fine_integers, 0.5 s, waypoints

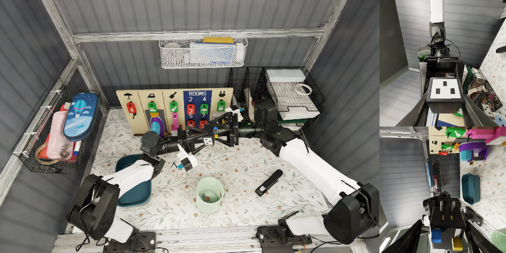R 303 -35 337, 19 96 -22, -11 -20 -97, 69. L 275 -3 328, 5 -98 19, -12 -20 -97, 48. Camera -112 57 900, 61 -1 -79, -4 -100 -2
30309,-3537,33695,-17743,2366,-917,6916,27530,-258,32797,1822,-19518,23802,4774

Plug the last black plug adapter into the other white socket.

30270,-3504,33041,-17780,2535,-745,6036,27530,-258,32796,1822,-19518,23801,302
